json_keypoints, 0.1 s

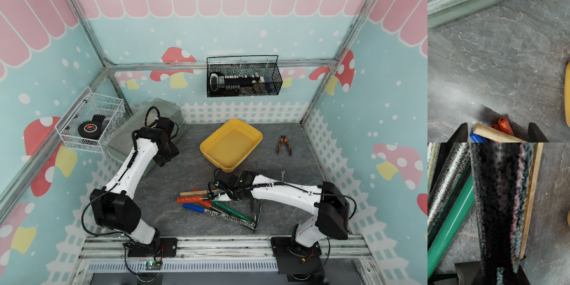R 187 -47 107, 28 1 -96, 96 9 28, 22. L 325 250 202, 26 5 -96, 64 -76 13, 53. Camera -122 42 882, 62 0 -78, -1 -100 0
{"right": {"points": [152.9, -48.5, 222.3, 166.7, -48.7, 101.3, 206.4, -45.1, 113.0]}, "left": {"points": [293.5, 244.0, 318.1, 348.3, 222.5, 207.3, 301.5, 277.7, 197.5]}}

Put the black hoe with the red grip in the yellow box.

{"right": {"points": [159.7, -46.6, 270.9, 196.0, -37.5, 156.4, 214.4, -36.6, 164.1]}, "left": {"points": [293.7, 243.9, 318.0, 348.2, 222.4, 207.2, 301.5, 277.6, 197.5]}}
